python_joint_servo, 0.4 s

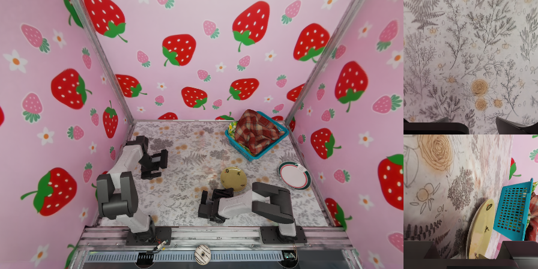R joints 77 116 57 -36 61 6, 199 -94 23, 85 -23 -48, 46 -12 88, 28. L joints 7 92 66 -62 16 94, 289 340 81, 7 -26 -96, -100 -6 -6, 74. Camera -127 72 890, 64 -1 -77, -1 -100 0
right.servo_j([1.348, 2.021, 0.988, -0.629, 1.068, 0.097])
right.gripper.move(0.028)
left.servo_j([0.114, 1.609, 1.160, -1.078, 0.273, 1.634])
left.gripper.move(0.074)

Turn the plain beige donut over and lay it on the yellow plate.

right.servo_j([1.349, 2.015, 0.984, -0.636, 1.056, 0.087])
left.servo_j([0.323, 1.677, 1.246, -1.139, 0.203, 1.683])
